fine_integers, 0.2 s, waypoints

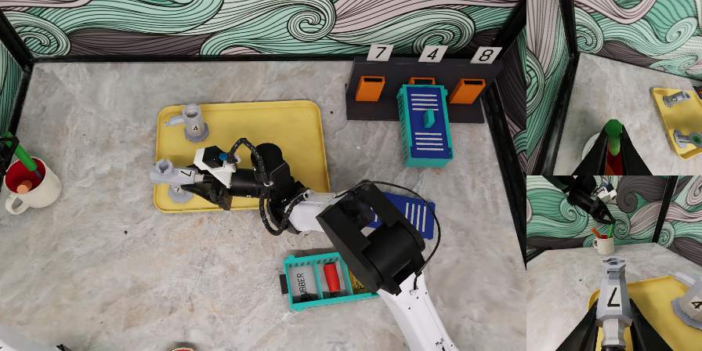R 388 146 78, 15 98 -14, 99 -15 -1, 36. L 435 488 141, 81 -27 -53, -8 -93 36, 18. Camera 3 2 901, 43 -1 -90, 0 -100 0
38765,14619,7762,-14296,-12208,-12408,3594,43539,48785,14067,24605,1399,12743,1769

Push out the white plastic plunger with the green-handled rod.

38660,14601,7382,-14512,-12194,-12267,0,42758,48289,12773,24545,995,13596,0
